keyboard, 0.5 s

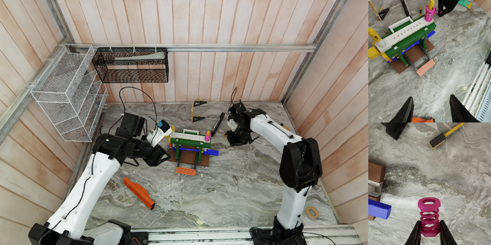R 244 801 518, -5 99 14, 98 3 19, 24. L -73 636 370, 59 75 30, 64 -20 -74, 48. Camera 887, 0 78 63, 100 0 0

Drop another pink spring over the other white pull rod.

R> a78 r107 s30 i20 e7 j10 x24 L> d7 r5 w27 k16 q2 l11
